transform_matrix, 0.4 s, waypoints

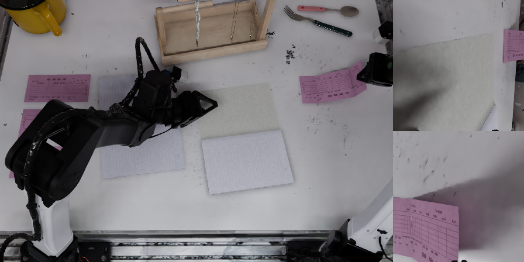R 433 -420 74, 32 30 -90, -1 -95 -32, 0. L 364 -24 32, 29 -82 -50, 0 -52 85, 49. Camera -4 -1 852, 35 1 -94, 0 -100 -1
right matrix: 0.949 -0.006 0.315 0.433 -0.106 -0.947 0.304 -0.420 0.297 -0.322 -0.899 0.074; gripper: 0.000
left matrix: 0.957 0.000 0.290 0.364 0.247 -0.523 -0.816 -0.024 0.152 0.852 -0.501 0.032; gripper: 0.049

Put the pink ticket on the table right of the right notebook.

right matrix: 0.953 0.003 0.301 0.429 -0.102 -0.938 0.332 -0.425 0.284 -0.348 -0.894 0.043
left matrix: 0.961 0.065 0.270 0.355 0.258 -0.569 -0.781 -0.016 0.103 0.820 -0.563 0.005; gripper: 0.050
